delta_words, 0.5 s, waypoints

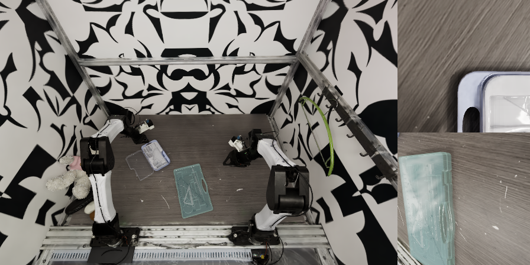R 145 762 411, -64 77 4, 76 62 20, 39. L -318 838 613, 41 89 21, 57 -7 -82, 21. Camera 889, 0 78 62, 100 0 0

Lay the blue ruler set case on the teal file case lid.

R left 1 up 12 near 1 tipaway 1 cw 1 tipleft 1 open 1 L down 7 close 1
